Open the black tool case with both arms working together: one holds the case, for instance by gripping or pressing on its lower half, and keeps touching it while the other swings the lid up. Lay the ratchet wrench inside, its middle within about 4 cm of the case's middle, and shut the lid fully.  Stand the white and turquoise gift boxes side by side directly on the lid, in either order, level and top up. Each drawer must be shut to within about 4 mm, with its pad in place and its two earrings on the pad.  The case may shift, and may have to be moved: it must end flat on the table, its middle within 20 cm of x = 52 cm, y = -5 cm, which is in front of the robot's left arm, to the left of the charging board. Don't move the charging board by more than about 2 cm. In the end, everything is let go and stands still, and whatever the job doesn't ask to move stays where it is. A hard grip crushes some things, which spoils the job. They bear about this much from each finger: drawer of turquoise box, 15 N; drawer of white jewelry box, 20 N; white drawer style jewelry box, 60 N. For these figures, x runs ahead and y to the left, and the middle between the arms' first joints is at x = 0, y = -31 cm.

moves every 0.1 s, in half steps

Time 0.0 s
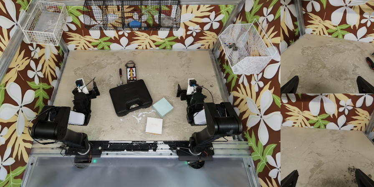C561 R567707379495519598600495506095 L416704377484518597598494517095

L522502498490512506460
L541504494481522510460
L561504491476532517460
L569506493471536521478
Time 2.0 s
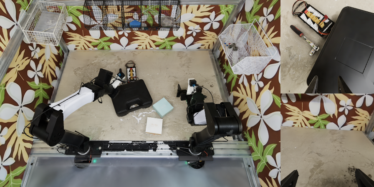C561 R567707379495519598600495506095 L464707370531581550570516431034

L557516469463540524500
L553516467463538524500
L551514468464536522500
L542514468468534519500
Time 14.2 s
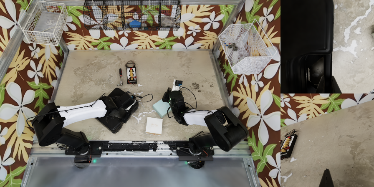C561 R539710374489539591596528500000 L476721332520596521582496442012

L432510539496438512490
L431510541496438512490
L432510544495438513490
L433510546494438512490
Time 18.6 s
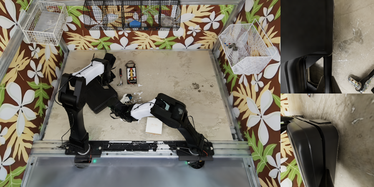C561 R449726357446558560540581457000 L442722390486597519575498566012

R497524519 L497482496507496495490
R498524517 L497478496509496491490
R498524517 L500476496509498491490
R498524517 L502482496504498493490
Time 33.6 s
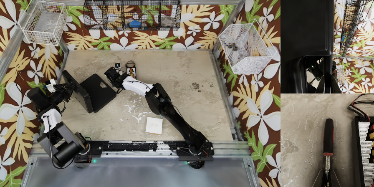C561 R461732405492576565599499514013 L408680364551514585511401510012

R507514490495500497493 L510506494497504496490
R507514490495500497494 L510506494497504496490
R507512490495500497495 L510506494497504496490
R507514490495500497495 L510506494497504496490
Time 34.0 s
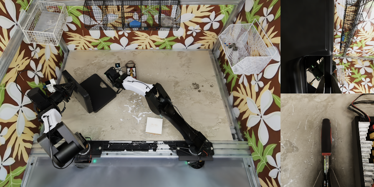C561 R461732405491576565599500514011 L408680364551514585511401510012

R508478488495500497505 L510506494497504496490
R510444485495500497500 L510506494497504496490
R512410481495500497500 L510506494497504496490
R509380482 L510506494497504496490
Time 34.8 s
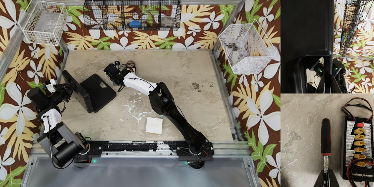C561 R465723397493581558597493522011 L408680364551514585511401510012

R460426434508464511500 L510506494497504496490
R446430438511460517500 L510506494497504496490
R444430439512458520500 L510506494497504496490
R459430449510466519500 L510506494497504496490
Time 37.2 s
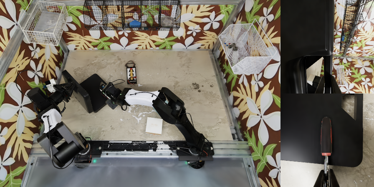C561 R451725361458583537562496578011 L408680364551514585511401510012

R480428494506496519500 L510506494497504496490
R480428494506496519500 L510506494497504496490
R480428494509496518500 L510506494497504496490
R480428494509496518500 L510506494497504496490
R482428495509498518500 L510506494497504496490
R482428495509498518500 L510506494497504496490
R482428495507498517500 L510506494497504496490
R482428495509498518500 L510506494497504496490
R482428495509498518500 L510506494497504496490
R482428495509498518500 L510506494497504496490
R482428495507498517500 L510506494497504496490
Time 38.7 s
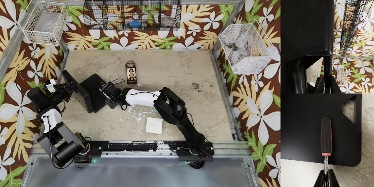C561 R450723361456582538562497579011 L408680364551514585511401510012

R486448497504498513500 L510506494497504496490
R488448498504498513500 L510506494497504496490
R488448498504498513500 L510506494497504496490
R488448498504498513500 L510506494497504496490
R488448498504498513500 L510506494497504496490
R486448497504498513500 L510506494497504496490
R462446512504496513500 L510506494497504496490
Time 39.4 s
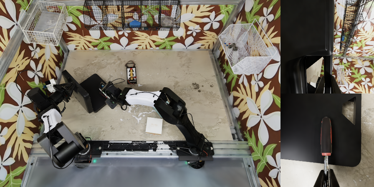C561 R449721361455581538562497579011 L408680364551514585511401510012

R438448529505494512500 L510506494497504496490
R433454533503494511500 L510506494497504496490
R429480537502492505500 L510506494497504496490
R440514534496492495500 L510506494497504496490
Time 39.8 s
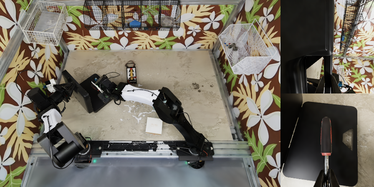C561 R437711366447575541560499580011 L408680364551514585511401510012

R454528528494494490500 L510506494497504496490
R462544525494494490500 L510506494497504496490
R468554522494494490500 L510506494497504496490
R474566520495496493500 L510506494497504496490
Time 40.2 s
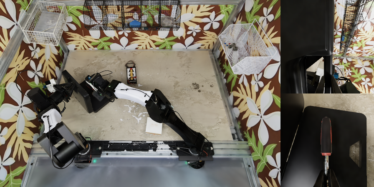C561 R429715371447576539557498582011 L408680364551514585511401510012

R482580518496498495500 L510506494497504496490
R495584509494498495500 L510506494497504496490
R493574510 L510506494497504496490
R490560511 L510506494497504496490
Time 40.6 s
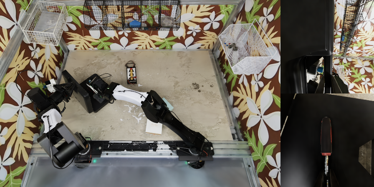C561 R428726371450579536557498582011 L408680364551514585511401510012

R490552511 L510506494497504496490
R492538507 L510506494497504496490
R495530506 L510506494497504496490
R497526505 L510506494497504496490
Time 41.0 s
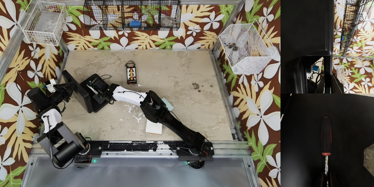C561 R427728372449578537557498582011 L408680364552514585511401510012

R497526505 L510506494497504496490
R498526504498500499520 L510506494497504496490
R500528504498500499520 L510506494497504496490
R501528503498500499513 L510506494497504496490
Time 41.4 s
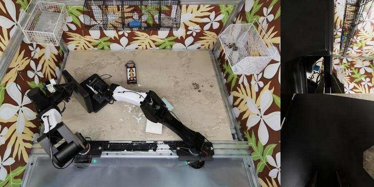C561 R426727372448577537557499582030 L408680364552514585511401510012

R504532502 L510506494497504496490
R506534501 L510506494497504496490
R509536500497500494500 L510506494497504496490
R515514497497500494500 L510506494497504496490
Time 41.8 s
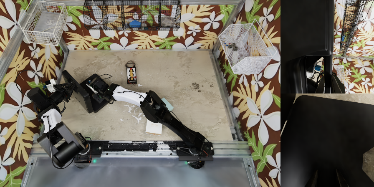C561 R425727373447576538557499582030 L408680364552514585511401510012

R519490494495500493500 L510506494497504496490
R522468491495500493500 L510506494497504496490
R522442491496500495500 L510506494497504496490
R523416490 L510506494497504496490
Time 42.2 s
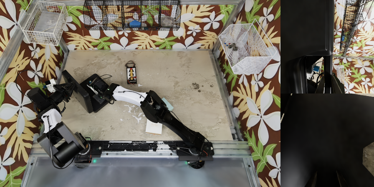C561 R428726372450578536557498582030 L408680364552514585511401510012

R522396491 L510506494497504496490
R542404479 L510506494497504496490
R563426465 L510506494497504496490
R570456460 L510506494497504496490
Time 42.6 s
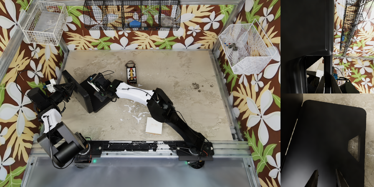C561 R435714368450578536557498582030 L408680364552514585511401510012

R572468474500502500500 L510506494497504496490
R571474485501504503500 L510506494497504496490
R574480491501506503500 L510506494497504496490
R573476511502512505500 L510506494497504496490
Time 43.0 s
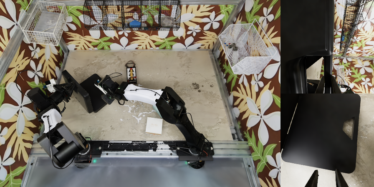C561 R446712363451580536557498582030 L408680364552514585511401510012

R576474532503518506500 L510506494497504496490
R581480544502524505500 L510506494497504496490
R586486547502526505500 L515506501494504499490
R585490544501526503500 L521506507491504504490
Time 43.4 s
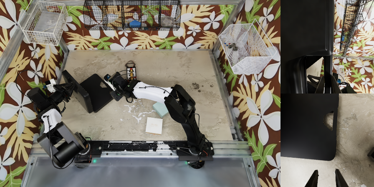C561 R459710368454579541565498576030 L409680364552515584511401510012

R585490544501524503500 L525508513487504507490
R583488543501524503500 L530510520484502514490
R585488544501524503500 L532512526479498518490
R588490543501524503500 L529514531475496523490
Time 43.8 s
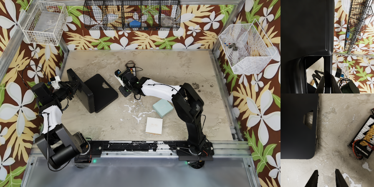C561 R472710375459578546573498569030 L415680367555523580518403516012

R587492541501524503500 L526518532474494525490
R590494540501524503500 L520520531473492526490
R588494539501522503500 L517520532473490526490
R587494541501522503500 L516522531474490529490
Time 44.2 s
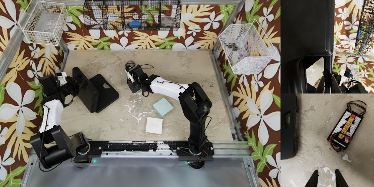C561 R486709382464578551580498560030 L421683372552538576530408526012

R585494540501522503500 L516524531474490529490
R584494537499522502500 L514524530474490529490
R584496534499520502500 L512526529474490529490
R585496535499520502500 L511528526474490529490
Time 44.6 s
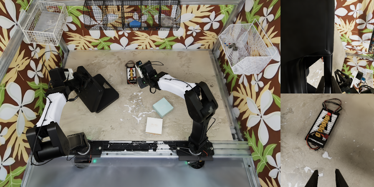C561 R500709389470578556587498550030 L427686377547553571541416536012

R586500533499520502500 L511528526476490528490
R558500519499512502500 L512534529474490534490
R529500506 L517540532470490536490
R507498495 L516548533467490542490
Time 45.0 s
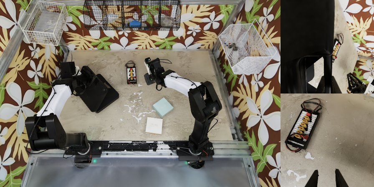C561 R510709394475577558591498541030 L431691381539566564551426545012

R497498492 L516550531467490542490
R498498490 L512554529467490542490
R498498490 L511556526469490542490
R498500490 L508558524469492542490
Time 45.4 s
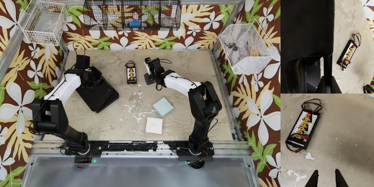C561 R510709394475577558591498542030 L438701386523584549564449557012

R498498490 L505558521469492542490
R498498490 L502562519468492544490
R498500490 L499562515470492545490
R498498490 L491542509480494535490
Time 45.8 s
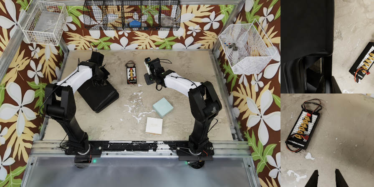C561 R510709394475577558591498542030 L441711390507594535572471563012

R498498490 L488536505482494531490
R498498490 L487534504483494529490
R498498490 L486538509483494532490
R498498490 L484526505489494526490
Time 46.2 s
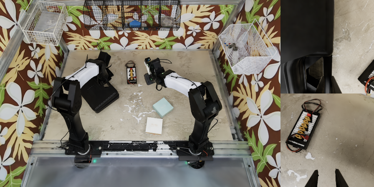C561 R510708394475577558591498542030 L443717391498596526574484565012

R498500490 L482520504491494522490
R499502493 L482518504491496522490
R500504496 L482520504490496524490
R500504496 L482516504492496520490
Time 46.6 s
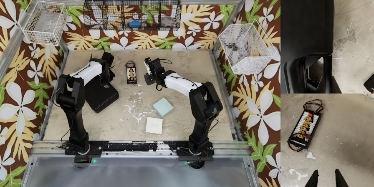C561 R510708394474577558591499542030 L443720391492597521575492566012

R500504496 L480514503494496520490
R500504496 L480514503495496518490
R502504496 L480516503494496520490
R502504496 L480514503495496518490
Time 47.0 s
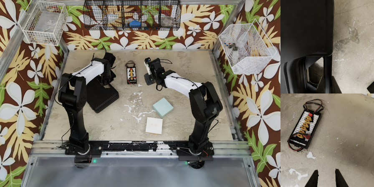C561 R510708394474577558591499542030 L443722391489598519575496566012

R502504496 L480510503496496516490
L480506503499496515490
L480506503500496513490
L480506503500496513490
L480504503500496513490
L480504503500496513490
L480504503500496513490
L480506503500496513490
L480504503500496513490
L487502502499498506490
L493500501500500500490
L493500501500500500519
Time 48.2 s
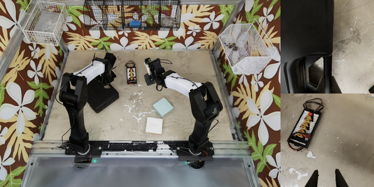C561 R510708393474577558590499543030 L443723391489598518575497566013

L493500501500500500519
L492500503499500502515
L482496509504498509500
L475494514507498513500
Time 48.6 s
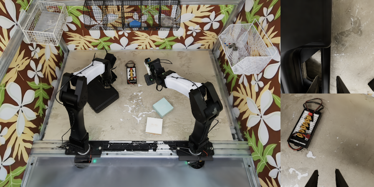C561 R510708393474577558590499543030 L446724389495599514575494566030

L474494516507498513500
L473468517509498514500
L471444517509498514500
L472412519509498514500
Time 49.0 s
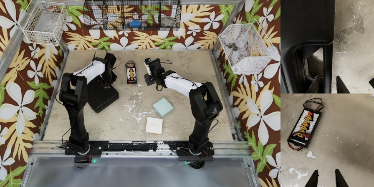C561 R510708393474577558590499543030 L446722388495599512575496566030

L475386523511498513500
L493394501514504512540
L509412473515512510540
L504438471512510511540
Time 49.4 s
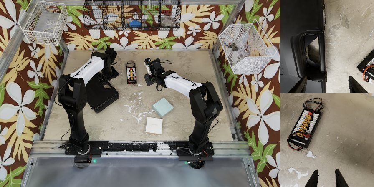C561 R510708393474577558590499543030 L450711386496599514578494563073

L513456466513512509526
L518472469516514508517
L528482458519516507500
L521474482522512505500
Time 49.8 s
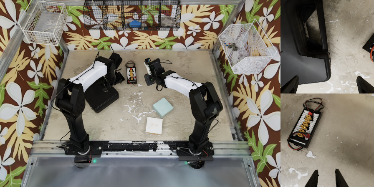C561 R510708393474577558590499543030 L457711375498599511584496555094

L526468489526512502500
L529468492527512500500
L536476478527516500500
L526474489524512501500
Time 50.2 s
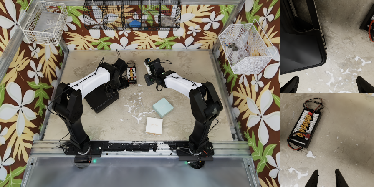C561 R510708393474577558590499543030 L463711368501599514587492548094

L530474491525512499500
L533474492528512499500
L540476480528514499500
L530474491528510499500
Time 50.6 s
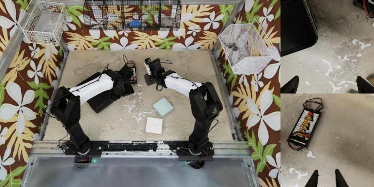C561 R510708393474577558590499543030 L473712358506599515592489537094

L531472496529510497500
L534474495529510497500
L545476483527514496500
L536474496526510498500
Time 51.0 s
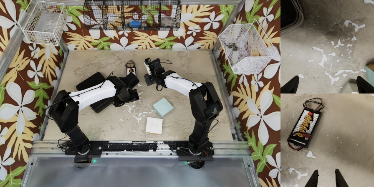C561 R510708393474577558590499543030 L480712350511598517595485527094

L534474500527508496500
L538474497530508495500
L547476484531512493500
L538474497530508495500
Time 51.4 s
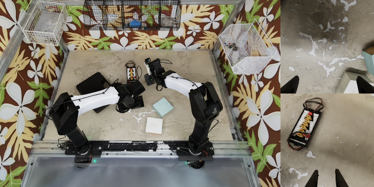C561 R510708393474577558590499543030 L488713341515597517597482518094

L537472503531508493500
L541472503531506493500
L551474493531510492500
L541474503531508493500
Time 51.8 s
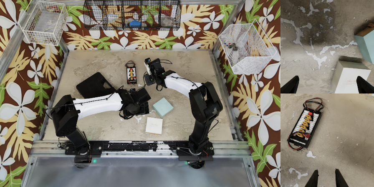C561 R510708393474577558590499543030 L496713332520596517597478508094

L540476505530506491500
L544478502530506491500
L552480495531508492500
L546480502529508492500
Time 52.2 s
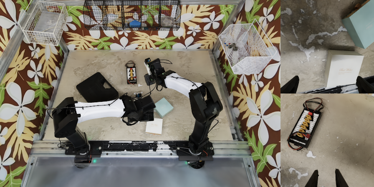C561 R510708393474577558590499543030 L503713324525595518597475498094

L541484512529504492500
L536484521528500494500
L537484524528500494500
L535482523526500493500
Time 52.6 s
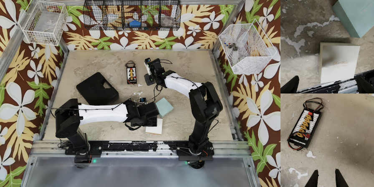C561 R510708393474577558590499543030 L507715319527595517596474492094

L534476529527498491500
L533470535526496489500
L533470537526496489500
L533470537526496489500
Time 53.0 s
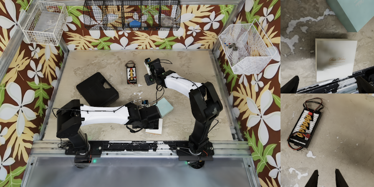C561 R510708393474577558590499543030 L509715317528594517596473490094

L533470535527496491500
L533470535527496491500
L529470540525496491500
L522470545525494491500
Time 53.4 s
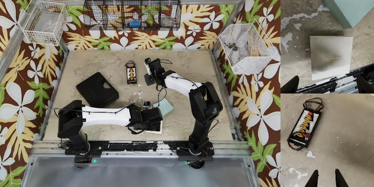C561 R510708393474577558590499543030 L511715315529594517595473487094

L520470549525492491500
L518472548524492492500
L518472548524492492500
L516472547524492492500
L518472548524492492500
L518472548524492492500
L516472547524492492500
L516472547524492492500
L518472548524492492500
L516472547524492492500
L516472547524492492500
L516472547524492492500
L516472547524492492500
L516472547524492492500
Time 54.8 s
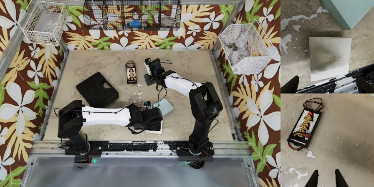C561 R510708393474577558590499543030 L512715316530593519595472487094

L515472544522494493500
L510478537519494494500
L504486527514496498500
L498494521512496502500
